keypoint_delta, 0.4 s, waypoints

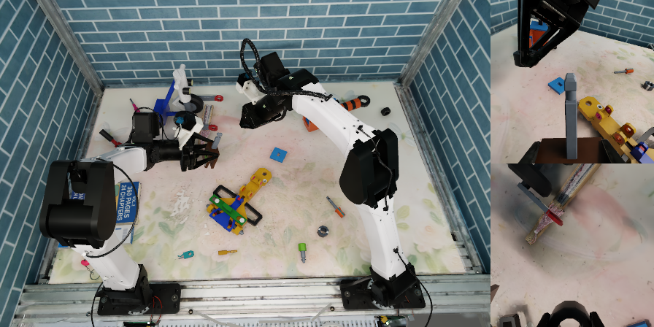R -4 689 550, -51 83 21, 74 30 60, 30. L -101 699 463, 94 28 20, 26 -18 -95, 48. Camera 833, -1 86 51, 100 1 0

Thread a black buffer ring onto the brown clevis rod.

R492433463471466457428467452 L500500500496502513504497487
